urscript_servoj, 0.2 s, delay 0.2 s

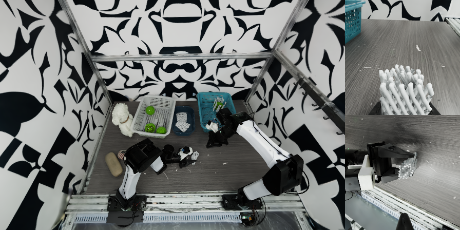R joints 20 87 80 -78 -29 15, 236 -130 193, -8 49 -87, 10 -86 -49, 0. L joints -43 120 33 73 37 7, 231 -65 50, 13 -97 -21, -99 -14 2, 41. Camera -127 63 907, 63 0 -78, -1 -100 0
servoj([0.3517, 1.5179, 1.4039, -1.3582, -0.5085, 0.2572]) # right
rq_move(255) # right
servoj([-0.7570, 2.0865, 0.5801, 1.2728, 0.6465, 0.1274]) # left
rq_move(140) # left

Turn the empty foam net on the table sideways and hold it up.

servoj([0.3562, 1.5271, 1.4184, -1.3481, -0.5001, 0.2583]) # right
servoj([-0.7538, 2.0790, 0.5822, 1.2802, 0.6603, 0.1320]) # left
rq_move(142) # left
